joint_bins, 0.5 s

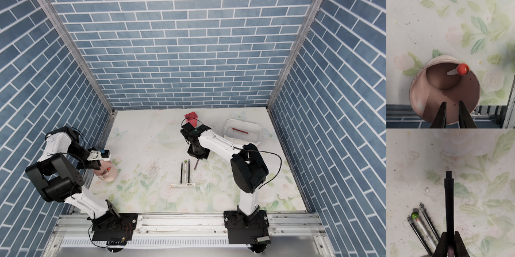R joints 39 103 81 -62 6 59, 290 -103 95, 14 -3 -99, -36 -93 -2, 8. L joints 32 98 78 -81 10 116, 235 417 115, -8 -25 -96, -99 -9 11, 18. Camera -138 -86 882, 62 1 -79, -2 -100 -3

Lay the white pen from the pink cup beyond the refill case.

151 137 116 147 125 103 7 128 129 128 128 129 128 50
